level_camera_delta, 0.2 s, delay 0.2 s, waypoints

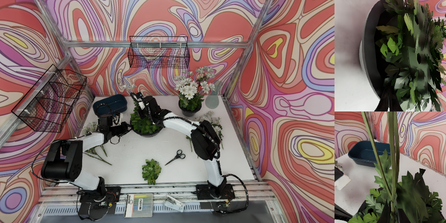R -164 654 579, -59 44 67, 74 -2 67, 5. L -222 767 504, 63 54 56, 67 -74 -4, 4. Camera 857, 1 77 64, 100 -1 0

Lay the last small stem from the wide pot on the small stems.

R560490460484514492498 L497520488489498503499
